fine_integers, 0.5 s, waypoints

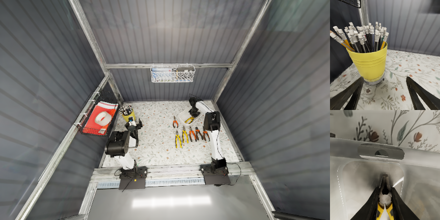R 498 -265 17, 7 -19 -98, -75 -66 7, 24. L 401 344 117, 96 21 -16, 22 -97 4, 89. Camera -119 76 884, 64 -2 -77, -4 -100 0
49831,-26455,1746,27278,-12298,2171,2420,40095,34384,11718,-22837,-2925,-19587,8880

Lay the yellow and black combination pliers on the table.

50038,-26586,10061,27223,-12456,2599,0,40097,34374,11738,-22835,-2920,-19598,8880
